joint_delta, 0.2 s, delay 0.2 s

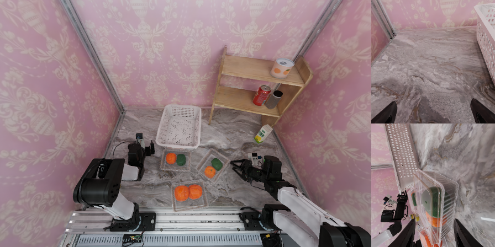R joints -1 58 11 4 -45 58, 236 -196 83, 55 69 -48, -31 -37 -88, 51. L joints -1 96 20 53 -7 3, 387 323 76, 92 11 -37, 9 -99 -8, 95. Camera -53 66 798, 63 0 -77, 0 -100 0

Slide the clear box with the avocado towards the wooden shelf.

R570607488663556563499
